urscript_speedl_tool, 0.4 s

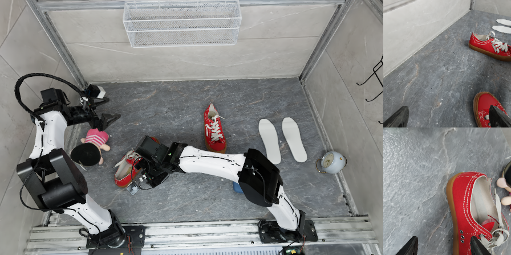R -183 808 292, -57 82 0, -65 -45 62, 56. L -301 674 503, 72 42 56, 60 4 -80, 88. Camera 900, 0 85 53, 100 1 0

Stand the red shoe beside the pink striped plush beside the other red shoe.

speedl(in_tool([0.002, 0.002, 0.000, -0.02, 0.01, -0.01]), a=5) # right
rq_move(103) # right
speedl(in_tool([0.000, 0.000, 0.000, 0.00, 0.00, 0.00]), a=5) # left
rq_move(13) # left
